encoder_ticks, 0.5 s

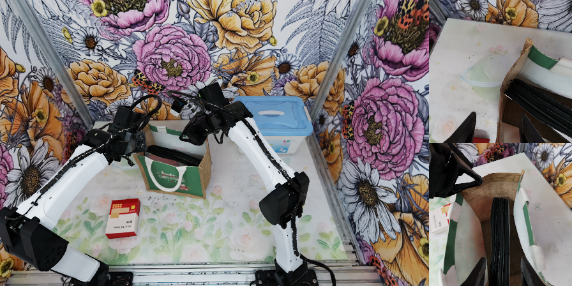R joints 31 116 129 -61 -26 -25, 390 28 301, 28 69 -66, 92 -39 -2, 37. L joints -22 89 89 -51 -23 -23, 394 211 261, 68 14 -72, 16 -99 -4, 46. Camera -139 -67 879, 65 -1 -76, -1 -100 0
2400,3362,3512,1352,1747,1765,37,1796,3063,3058,1466,1784,1787,46

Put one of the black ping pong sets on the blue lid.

2400,3362,3512,1352,1747,1765,36,1804,3048,2961,1584,1795,1790,46
